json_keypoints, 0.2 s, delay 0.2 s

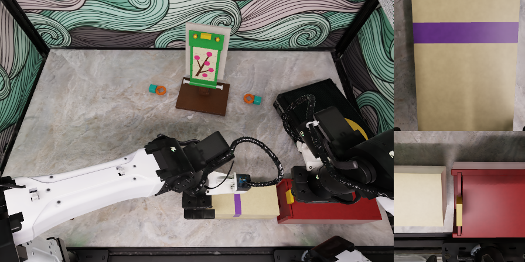R 147 -243 178, 8 1 -100, 1 -100 -1, 34. L 160 -38 97, 0 -31 -95, -100 2 -1, 94. Camera 11 -5 708, 47 -1 -88, 0 -100 1
{"right": {"points": [136.4, -243.7, 297.2, 146.3, -215.9, 177.8, 146.7, -269.8, 177.4]}, "left": {"points": [159.8, -0.9, 210.8, 103.4, -37.6, 96.3, 217.0, -39.4, 97.3]}}

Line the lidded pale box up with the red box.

{"left": {"points": [157.7, -8.7, 169.9, 99.6, -43.3, 55.3, 214.4, -46.4, 55.5]}}
